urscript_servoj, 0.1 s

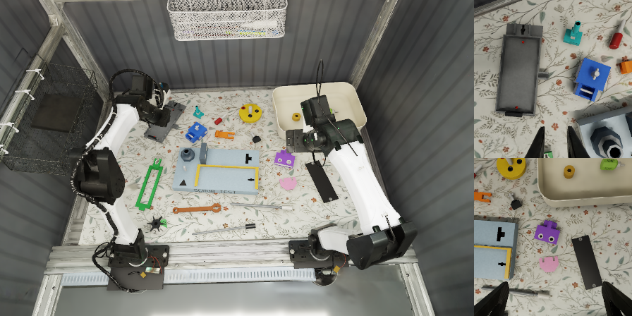R joints 15 70 79 -69 8 13, 277 -253 252, 50 0 -87, 0 -100 0, 93. L joints -7 108 95 -47 6 12, 468 229 157, 47 -16 -87, -35 -94 -1, 19. Camera -182 -48 959, 50 1 -86, -3 -100 -3
servoj([0.2557, 1.2177, 1.3721, -1.2070, 0.1339, 0.2255]) # right
rq_move(0) # right
servoj([-0.1185, 1.8872, 1.6559, -0.8243, 0.1090, 0.2078]) # left
rq_move(203) # left

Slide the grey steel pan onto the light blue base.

servoj([-0.0932, 2.0149, 1.7410, -0.7632, 0.1506, 0.2750]) # left
